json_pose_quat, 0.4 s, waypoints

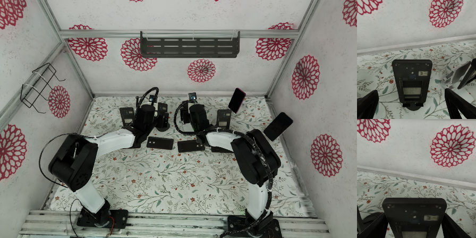R 489 -37 176, 92 26 -29, 27 -96 0, 70. L 451 120 170, 89 -15 -43, -18 -98 -2, 93. Camera -148 -35 867, 63 5 -78, 6 -100 -2
{"right": {"position": [0.489, -0.037, 0.176], "rotation": [0.081, -0.795, -0.109, -0.591], "gripper": 0.070}, "left": {"position": [0.451, 0.120, 0.170], "rotation": [0.038, 0.840, -0.081, 0.534], "gripper": 0.093}}

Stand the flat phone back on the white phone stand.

{"right": {"position": [0.495, -0.034, 0.170], "gripper": 0.029}, "left": {"position": [0.466, 0.116, 0.160], "rotation": [0.040, 0.843, -0.086, 0.530]}}
